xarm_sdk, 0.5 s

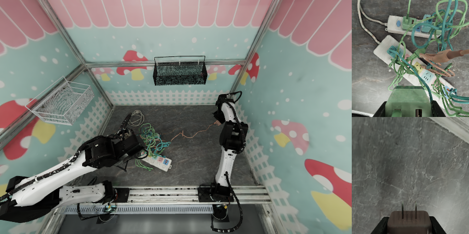R 476 -433 90, 13 -26 -96, -86 -50 1, 40. L 178 144 232, 50 3 -86, 25 -96 11, 40. Camera -58 -76 795, 63 0 -77, -1 -100 0
right.set_servo_cartesian([475.8, -433.0, 89.9, 179.2, -16.8, -59.7])
right.set_gripper_position(368)
left.set_servo_cartesian([178.3, 144.4, 232.5, 172.7, -29.4, 18.0])
left.set_gripper_position(368)

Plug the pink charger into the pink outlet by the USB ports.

right.set_servo_cartesian([504.0, -439.2, 89.9, 182.8, -22.1, -57.4])
right.set_gripper_position(0)
left.set_servo_cartesian([202.8, 123.4, 237.1, 175.8, -28.4, 16.5])
left.set_gripper_position(0)
